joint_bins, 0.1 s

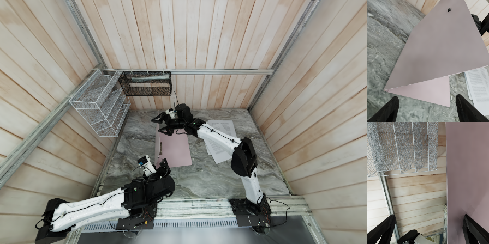R joints 45 125 112 -7 -37 77, 372 203 259, 11 95 -28, -3 -27 -96, 90. L joints -73 44 33 -47 -57 -88, 185 184 170, 89 -2 -46, 24 -83 50, 75. Camera -50 62 802, 63 -1 -77, -2 -100 0

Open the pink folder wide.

128 128 128 128 128 128 247 147 125 123 152 141 152 202
